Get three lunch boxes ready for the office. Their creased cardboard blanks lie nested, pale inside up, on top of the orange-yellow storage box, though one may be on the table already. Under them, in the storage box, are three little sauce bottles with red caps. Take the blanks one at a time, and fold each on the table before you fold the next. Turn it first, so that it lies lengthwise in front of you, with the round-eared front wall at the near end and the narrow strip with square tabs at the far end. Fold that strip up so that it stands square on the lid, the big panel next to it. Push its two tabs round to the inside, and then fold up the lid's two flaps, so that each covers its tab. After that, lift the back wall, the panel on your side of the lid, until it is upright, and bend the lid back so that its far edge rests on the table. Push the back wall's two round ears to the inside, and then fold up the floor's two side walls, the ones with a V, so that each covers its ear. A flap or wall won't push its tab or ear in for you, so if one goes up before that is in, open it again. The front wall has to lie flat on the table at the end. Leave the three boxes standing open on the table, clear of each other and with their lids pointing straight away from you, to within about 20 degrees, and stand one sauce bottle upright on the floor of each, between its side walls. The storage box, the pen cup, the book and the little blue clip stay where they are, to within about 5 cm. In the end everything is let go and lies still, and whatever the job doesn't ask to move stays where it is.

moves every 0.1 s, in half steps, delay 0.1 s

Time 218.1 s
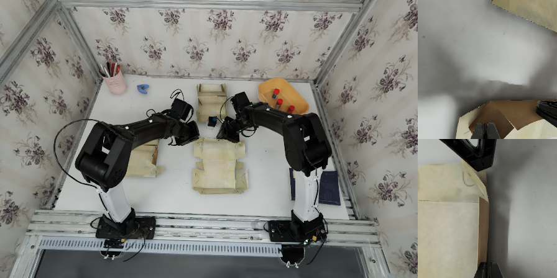C559 R510703371440580499500501600002 L490700367543586528585451520000

L521518476499492498500
L521516484498492501500
L521516488498492501500
L516516491497492502500
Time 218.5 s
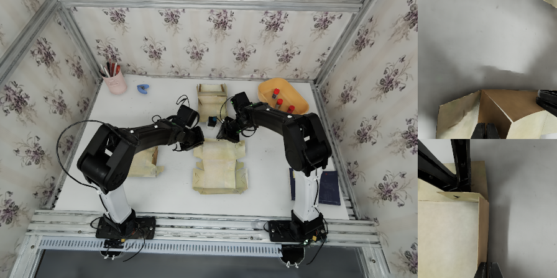C559 R510703371440580499500501600002 L495701363544585528585450519000

L511518496497490502500
L490504494496490505500
L473490490496492505500
L482492460493476511500
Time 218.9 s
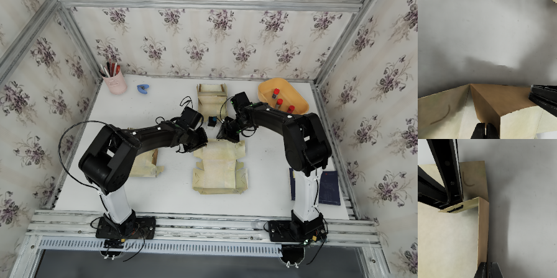C559 R510703371440580499500501600002 L498701361544585529584449519000

L498496428490462519500
R500500500500500500526 L527528430487460521500
R500500500500500500526 L545558447484464521500
R500500500500500500517 L530568483487468517500
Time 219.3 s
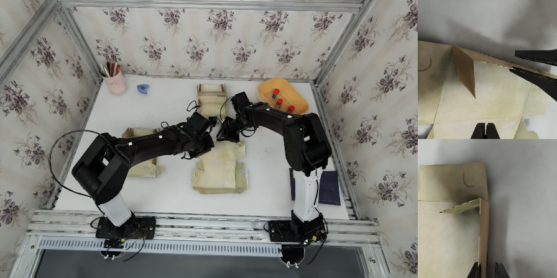C559 R510703371440580499500501600018 L504696352540586532584452525000

L518564508490472515500
L499556510494478510500
L492550509496484509500
L487548505498488508500
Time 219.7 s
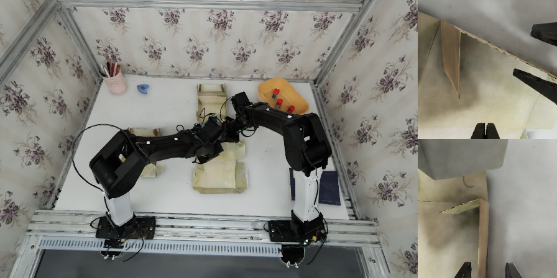C559 R510703371440580499500501600027 L509702352534588532583456534000

L487550501496490509500
L486546499496492509500
L482544496494492510500
R511474499 L481540495494492510500
